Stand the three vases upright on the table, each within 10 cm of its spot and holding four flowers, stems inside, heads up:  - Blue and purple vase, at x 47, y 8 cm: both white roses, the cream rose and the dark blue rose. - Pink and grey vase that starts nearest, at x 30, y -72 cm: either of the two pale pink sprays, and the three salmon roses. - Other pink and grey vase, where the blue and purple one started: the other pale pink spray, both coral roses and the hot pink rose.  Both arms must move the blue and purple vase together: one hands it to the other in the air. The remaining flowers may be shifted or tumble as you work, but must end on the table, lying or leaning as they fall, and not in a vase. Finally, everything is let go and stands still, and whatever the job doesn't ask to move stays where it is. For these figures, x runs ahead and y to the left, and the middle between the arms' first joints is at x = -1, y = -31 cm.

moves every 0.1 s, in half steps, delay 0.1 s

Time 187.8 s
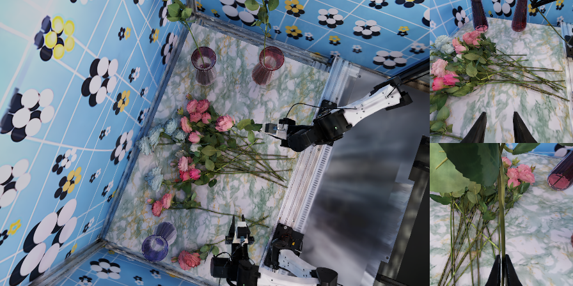C586 R553747277432572510512498599004 L528745198502547588600500497029

R503508501
R503508501
R503506501
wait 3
R501482511503506505497
R502464521505512511497
R501434539511522519497
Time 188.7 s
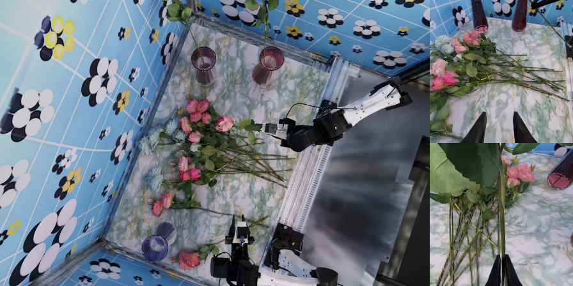C586 R553747278432572510513498599004 L528745198502547588600500497029

R502408555514530529497
R502388564517536534497
R504384572517540536497
R505386573517542536497
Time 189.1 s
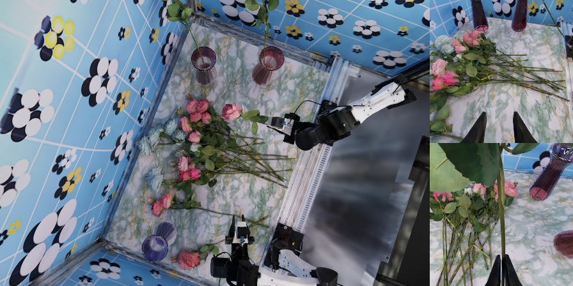C586 R553735284425562523524494597004 L528745198502547588600500497029

R507388574519542535497
R510388575519542535497
R511386577519542535497
R511384577520542537497
